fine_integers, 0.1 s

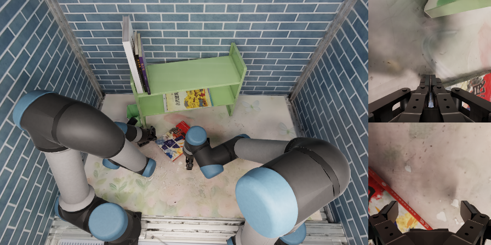R 321 35 38, 14 11 -98, -99 -1 -14, 85. L 434 219 24, 36 -39 -85, 58 -62 53, 1. Camera -113 29 1000, 55 3 -83, 2 -100 -2
32108,3485,3831,-21153,20804,-281,8490,43426,21880,2384,24278,9595,2696,117

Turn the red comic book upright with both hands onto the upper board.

32072,3388,3732,-14960,25661,423,8500,43603,21763,2398,24250,9586,2723,1
